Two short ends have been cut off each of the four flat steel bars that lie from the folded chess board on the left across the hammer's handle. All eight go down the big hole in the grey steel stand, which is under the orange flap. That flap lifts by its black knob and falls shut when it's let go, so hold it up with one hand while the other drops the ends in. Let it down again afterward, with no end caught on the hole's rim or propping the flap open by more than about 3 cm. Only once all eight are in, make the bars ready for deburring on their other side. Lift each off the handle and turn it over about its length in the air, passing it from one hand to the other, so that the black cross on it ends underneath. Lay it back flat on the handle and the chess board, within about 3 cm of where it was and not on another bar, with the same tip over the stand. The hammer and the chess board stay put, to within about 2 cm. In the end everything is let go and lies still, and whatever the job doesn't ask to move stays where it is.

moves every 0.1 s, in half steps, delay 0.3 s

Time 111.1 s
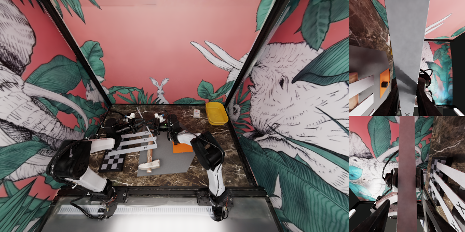C551 R451651351400501506501600498045 L450652362589500545499400502030

R511498505502500501471 L500506500
R511498505502500501471 L501506498
R510498504502500501471 L500506500
R510498504 L500506500499500502520
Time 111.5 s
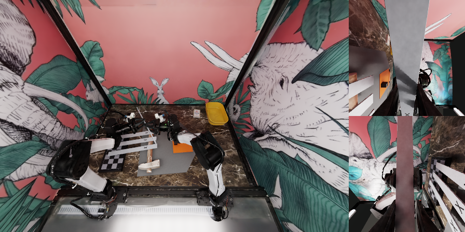C551 R451652351400501506501600497030 L450651362589500545499400502030

R508498503 L499506497499500502520
R508498503 L498506499499500502518
R502494497 L498506499
R496488491 L498506499
R495486490 L498506499
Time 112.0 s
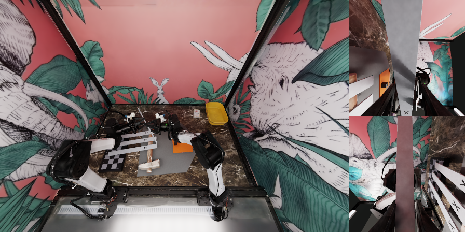C551 R452653352400502506502600497030 L450651362589500545499400502048

R495486492 L472506485
R497486493 L447506472
R499486494 L440506468
R493490481515490495490 L438506467484496507500
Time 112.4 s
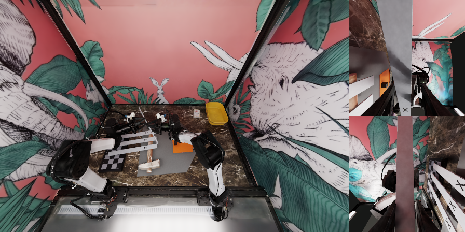C551 R453654353400502507502600496030 L450651362589500545500400501048

R489494468526482488490 L438504467471492513500
R487498457536474480490 L429506463461484518500
R486490451543470477490 L427514462452480520500
R486476451549468478490 L428530460445480520500
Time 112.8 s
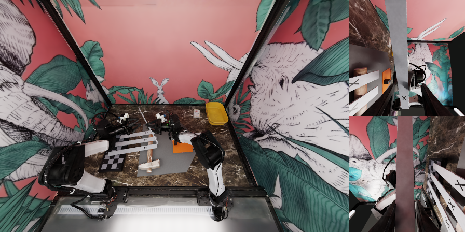C551 R453654352400503505503600498030 L440649359587502549501400502048

R488466450552466480490 L429542456439478519500
R490470447552464480490 L428548449436476519500
R493480444549464478490 L431546441439476519500
R494490442544464478490 L432542435441478520500
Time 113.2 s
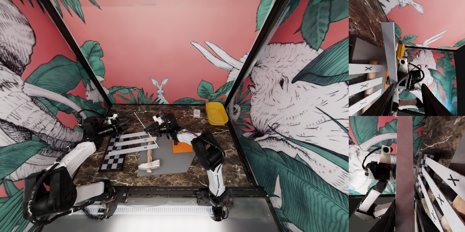C551 R451659346401516494515598514030 L427644354580517557510402515048

R496494439541462476490 L433540430441478520500
R498496442542464474490 L435538427442476518500
R500498443542464474490 L440538423443476519500
R501510444538466472490 L442536419443476519500
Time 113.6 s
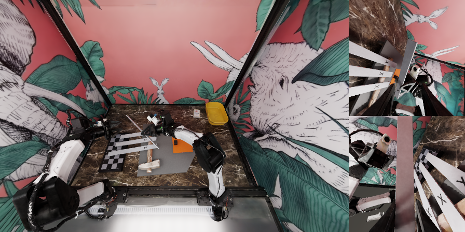C551 R448659340406529484521590539030 L415646348568539562516409539048

R502522443535466470490 L439532420443476519500
R503530446533466469490 L439530420446476518500
R502536447533466466490 L440532418445476517500
R503542450531468465490 L444538416443476516500
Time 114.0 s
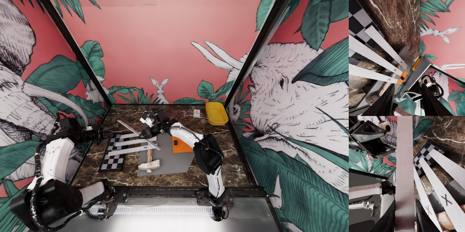C551 R445657333413543478522575562030 L404648339555559559519422560048

R505544449531468465490 L444538416443476516500
R505542449529468464490 L444544416443476516500
R504540451531468465490 L444546416443474516500
R505538454531468465490 L450556422445474517500
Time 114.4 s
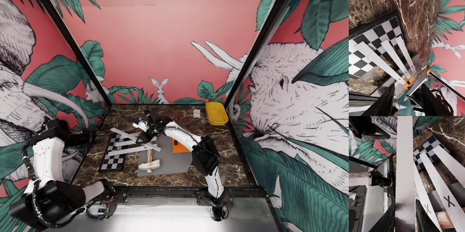C551 R443659327422559477519557580030 L393649329539576552518438577048

R507540455531468465490 L454566429445472517500
R507542458529470464490 L471554449458478511500
R508544460529470464490 L484542462468484502500
R509546463530470462490 L492526474478490498500
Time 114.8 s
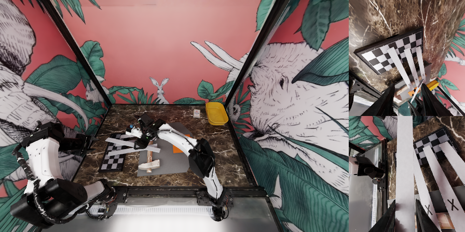C551 R440663319436574480511534593030 L384655319522590537513460590048

R509548466532472463490 L498522480484492495500
R510550473532472463490 L502520482485492493500
R510552480532472463490 L503520483485492493500
R514540490522480469490 L504516486487494494500
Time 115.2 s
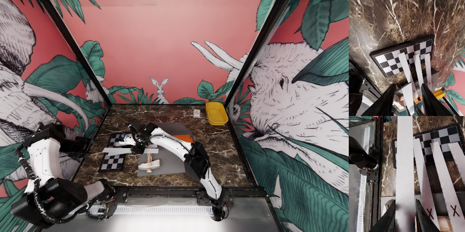C551 R438667315447584486502517599030 L382657316517593531511467594048

R517538496510488476490 L504512490491496495500
R520536498502496482490 L504506493495498497500
R517534496498498485490 L503502495
R513536494496500488490
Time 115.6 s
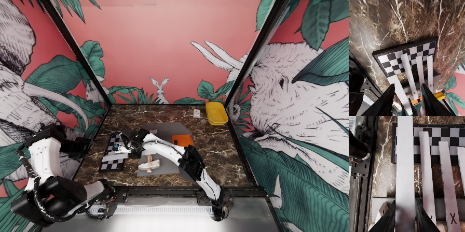C551 R435672311458590495490500599030 L381659315517595528508471595048

R511540493494500487490
R510544492491500488490
R511548490492500486490
R512546488492500486490
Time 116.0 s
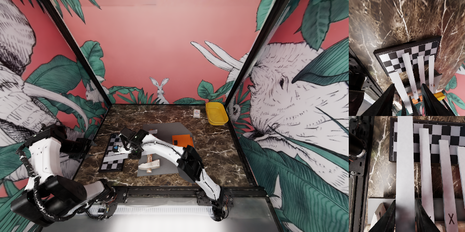C551 R435674313459591498489497599030 L382660314518595526507472596048

R513538487491500488490
R516532486491500488490
R517532484491500488490
R519532484490500486490
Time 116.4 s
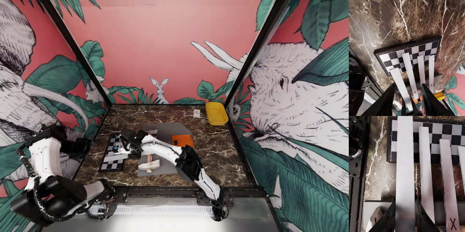C551 R434676313459591498489497599030 L382660314518595526507472596048

R519532484490500486490
R519528484490500486490
R518520485491500488490
R513510487494500491490
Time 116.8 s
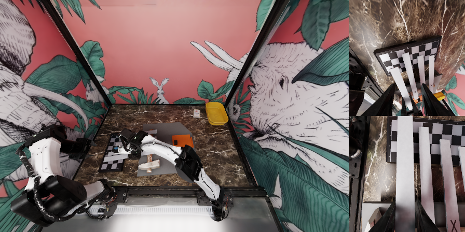C551 R434677313459591498489497599030 L382660314518595526507472596048

R505500491
R499494497
R497492501
R496490502
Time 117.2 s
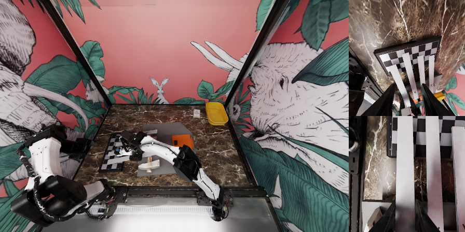C551 R436681311465594495489501599030 L382660314518595526507472596048

R493490503
R495490504
R495490504
R496494502
R498496503
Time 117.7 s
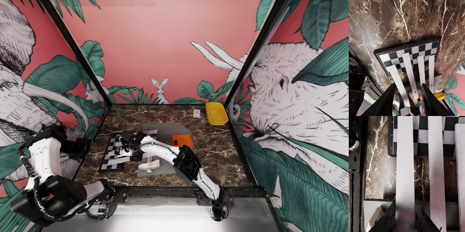C551 R437681311466594494489502599030 L382660314518595526507472596048

hold
hold
hold
hold
hold
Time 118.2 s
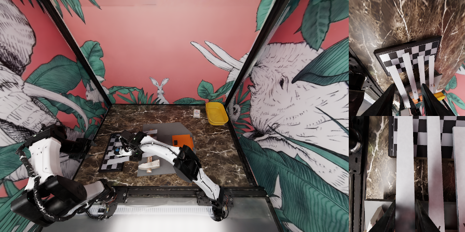C551 R436680311465593494489502599030 L382660314518595526507472596048

R496516502
R495532504
R492540502
R493546500
R497550498
R498546499
R499540497
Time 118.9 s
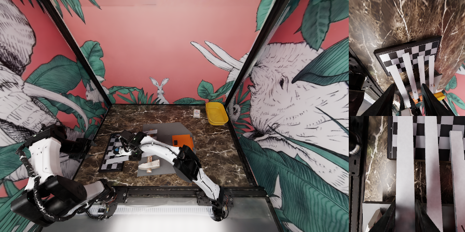C551 R435681312463593495489500599030 L382660314518595526507472596048

R499534497
R502530497
R503528495
R506526494499500497514
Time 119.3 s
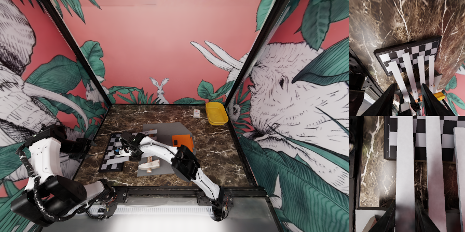C551 R434684312463593495489500599030 L382660314518595526507472596048

R506526494498498496510
R507526493498498496509
R514528492498500492500
R517528492498500492500
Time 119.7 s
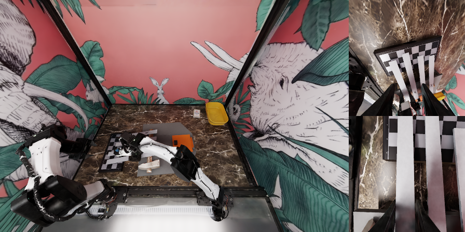C551 R433684312462592496489500599035 L382660314518595526507472596048

R516524493498500492500
R518484497
R522444502
R524434503
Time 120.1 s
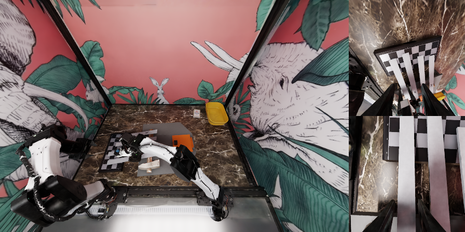C551 R434687312463593494488502599040 L382660314518595526507472596048

R543418510497506505500 L524506508494496501500
R562410515491510511500 L548512513489494503500
R579406521483514516500 L568518519485490505500
R561428519487512513500 L549512512489486503500
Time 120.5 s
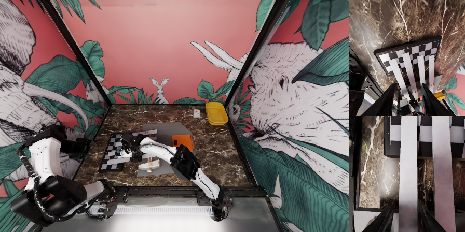C551 R435686311465593493489503599040 L382660314518595526507473596048

R561448519484512514500 L540514511488478504500
R566464515480512513500 L544518513487476506500
R577464517477514514500 L562524517484478507500
R556456520485512517500 L544518513487480506500
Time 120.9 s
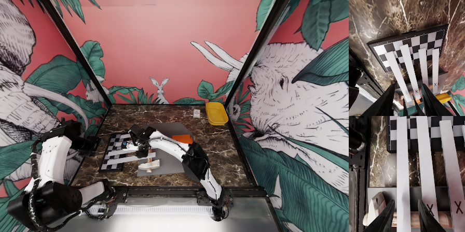C551 R445675315459591491495508600040 L391662317518596520509478597048

R552450525487512520531 L538520514487476506500
R556454523485510521531 L543526515484474507500
R570460524480512521517 L559532518481478507500
R555464522485508517500 L542526512485480505500
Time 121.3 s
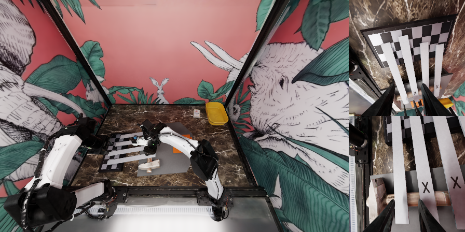C551 R457673319454588485504519598053 L401665319514598514504485599048

R558466520487508518500 L538530511484476507500
R560466516484506518500 L541532514486476508500
R575466516480508521500 L556538516483478508500
R560466516485506517500 L544530513487482506500
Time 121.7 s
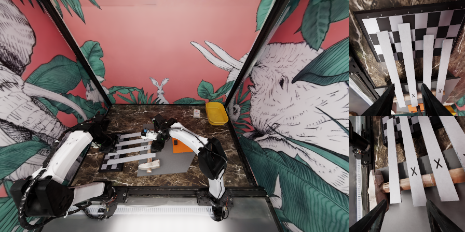C551 R466671324447583483511527596070 L409668321511599508500492600048

R562470515485506517500 L532534513492484505500
R562470510482506517500 L529542513498486503500
R574470513478508520500 L537556513500490504500
R562472510483508516500 L531550507498494503500
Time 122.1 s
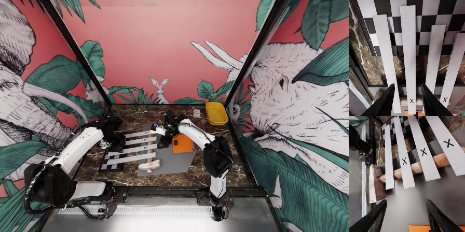C551 R476669330441578480516535592070 L417674323508600500495500600048

R562474510483506516500 L516528508499494502500
R561478507481506516500 L506510506502494501500
R566480511477506519500 L502506501499494502500
R557484514481508516500 L499506497498496503500
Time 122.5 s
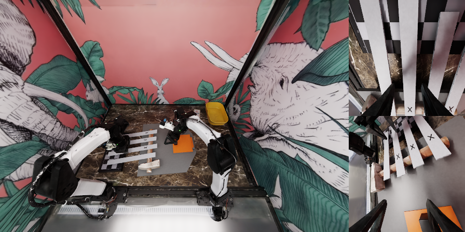C551 R487667335434572480520543588070 L422680324507600500493501600048

R545488514482506515500 L499506494496496502500
R534488509483502513500 L499506494
R530486509484502514500 L500506493
R531486510485504512500 L500504496
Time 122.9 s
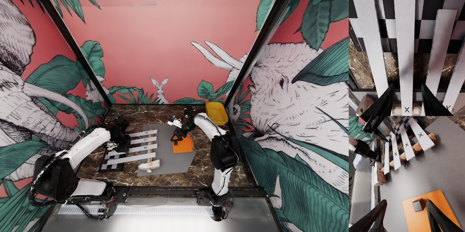C551 R497666339428567479522550583070 L422681326507600502491499600048

R527488505486504510500 L500502496
R521486504486502510500
R515488502489502510500
R517488503489502510500
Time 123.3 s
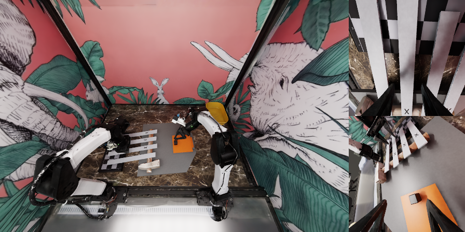C551 R502666342425563477522555580070 L422681325507600501489500599048

R518488502488502509500
R518488504488502509500
R513490501490502508500
R507490497491502506500
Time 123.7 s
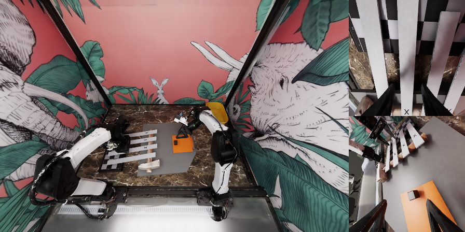C551 R505666343423560477522558578070 L422682325507600500489500599048

R503490495492500505500
R501490494492500505500
R501490494492500505500
R500490496492500505500
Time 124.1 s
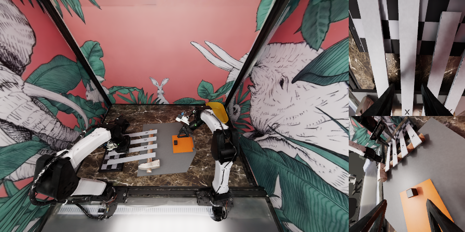C551 R506666344423559477522559577070 L422682325507600500489501599048

R501492498495502504500
R503494499
hold
hold
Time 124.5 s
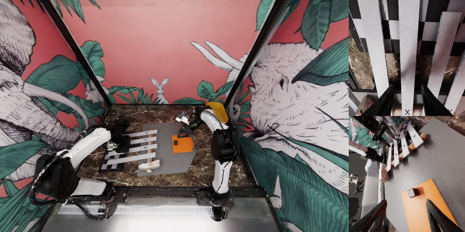C551 R506665343422558475521561576070 L422682325507600500489501599048

hold
hold
hold
L500512500
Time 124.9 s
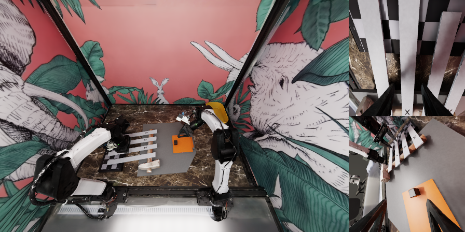C551 R506664343421556475521562575070 L422682325507600500489501599048

L500526500
L500536500
L501540503
L502534508
L503528511
L503518511506500499491
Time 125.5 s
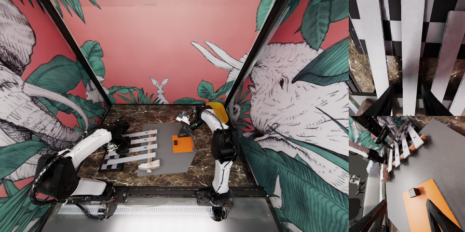C551 R506664343421556475521562575070 L421685324506600498489502599048

L502512508504500500491
L500508507503500499495
L501506506
L500506504
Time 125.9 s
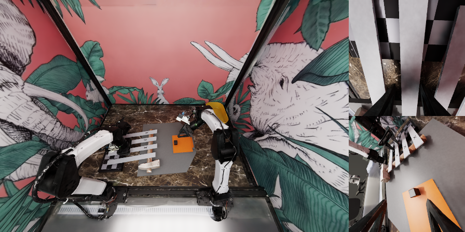C551 R506664343421556475521562575070 L422688324507600499489502599043

L500506504
L501506503500500500460
L500504500500500500460
L501502498500500500470
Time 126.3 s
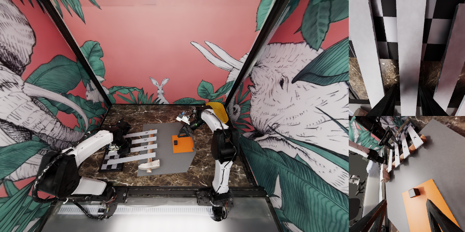C551 R506664343421557475521562576070 L422688324507600500490501599040

L498502499500500500470
L500502500500500500470
L500472500
L501442498
L500420500
L505406508516506493490
L505408510534514486490
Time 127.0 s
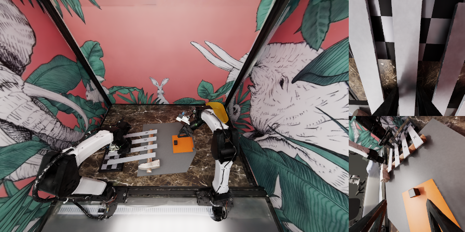C551 R506664343421556475521562576070 L422688324506600499490501599030

L510414511544520482490
L516418517549524478490
L523428528550526477490
L529434541552526476490
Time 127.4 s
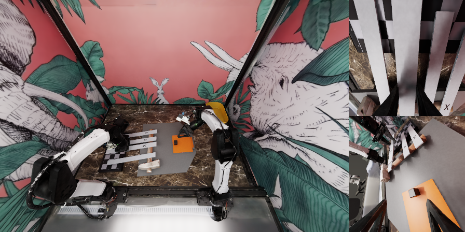C551 R506664343421556475521562576070 L422679325508599506493494600030

L536432553558528475490
L540428560562528472490
R479490503489508507500 L543426567565528472490
R458482507477516514500 L546424573567528471490
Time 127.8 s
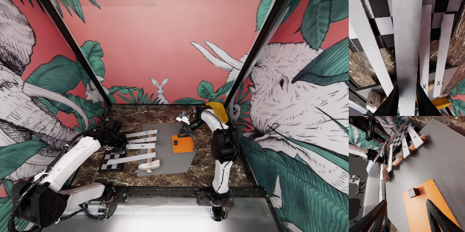C551 R506664343421556475521562575070 L423672325517596523503476597030

R439474512469524523500 L549422577570528470490
R426470513464528527500 L551418581573528470490
R421466514462530531500 L552412584576530469490
R422458520464530532500 L554404588578530468490
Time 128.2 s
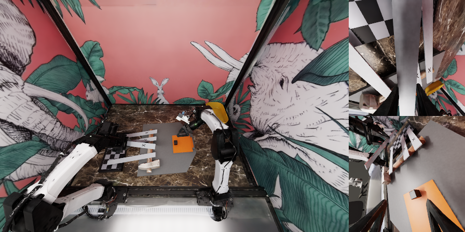C551 R504663344419554476523567571070 L427669330529588538511457590030

R421448524468532532500 L554398588581530468490
R421446529468532532500 L556392589584530467490
R422446532470532533500 L556390589587532467490
R420442538471530536500 L556386589588532468490
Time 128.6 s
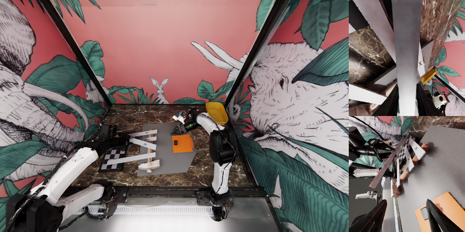C551 R494663344411540479525582551070 L432669337542575551514439578030

R420440542473530535500 L555384586588532468490
R416436544475532536500 L555378581591532467490
R436436535486524531500 L542376566580526474490
R433432536486528531500 L541372563582526473490
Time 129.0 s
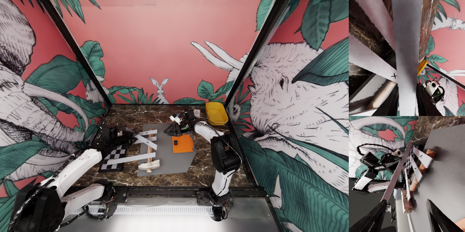C551 R484661344405528488523593528070 L438669345556558560514423562030

R430432537484532533500 L542368561587528474490
R426440539482536533500 L546376566591530471490
R425454538477536533500 L545380561591530471490
R449472537484530526500 L533372542581524475490
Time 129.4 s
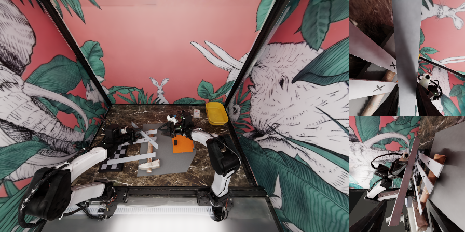C551 R474658346401516495515598510070 L444668353567539563510411545030

R456484536491524518500 L523364524572518479490
R463486533500518512500 L514360511563512485490
R459488531506514509500 L509376508555510487490
R457488528509510508500 L506394506544508490490
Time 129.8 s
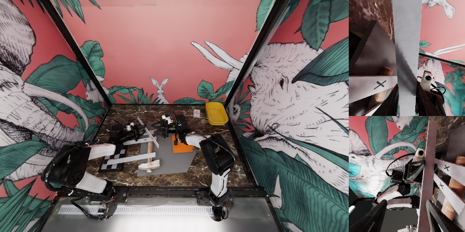C551 R464653347400506504506600497070 L449669360575523562505404528030

R460482527512508507500 L506402506541508490490
R467482527512508507500 L503410507537506493490
R472484527512508507500 L502420508532502494490
R470490526510508506500 L497434508526500495490
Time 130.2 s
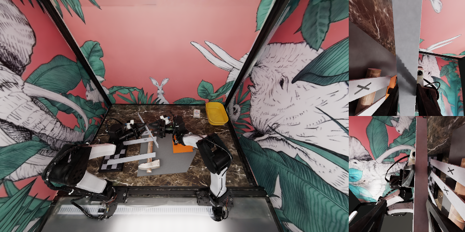C551 R459653348400505508504600493070 L450663361578514562503402518030

R469492523510506506500 L497454505521498497490
R470492522510506506500 L498476503513498498490
R477490521510506506500 L498494503
R484490523510508506500
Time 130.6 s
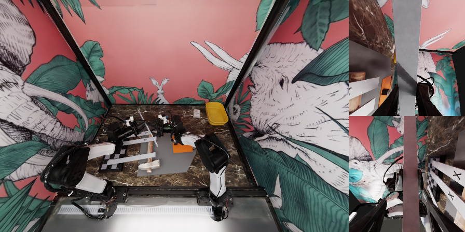C551 R456652349400504509503600494070 L450654362579504561500400507030

R486490522510508506500 L499504502
R487490520510506506500 L499506502
R487490520510506506500 L499506502
R488490519510506506500 L499506502
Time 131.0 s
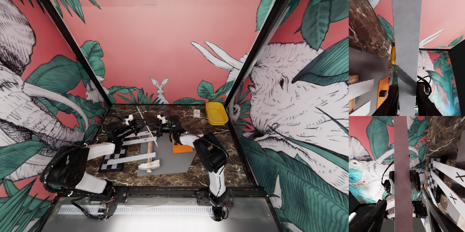C551 R455653350400504509503600494070 L450652362579501561500400502030

R491490515510506504500 L499506502
R493488507508504503500 L500506500
R497488505507502504500 L500506500
R498492503 L500506500
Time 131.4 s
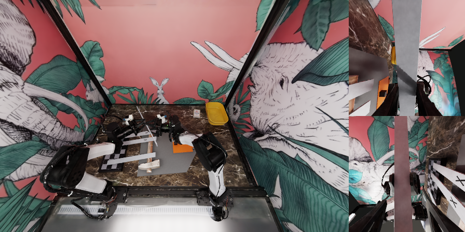C551 R454653351401503510503600495070 L450652362579501561500400502030

L501506498
L501506498
L501506498
L501506498
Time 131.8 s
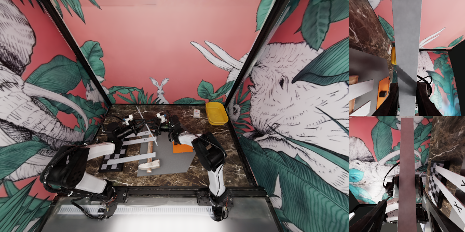C551 R453651352401501512500600498070 L450652362579501561500400502030

R503502499499500497474 L501506498
R504502500499500497474 L501504498
R504502500499500497460 L501504498
R504502500498500499460
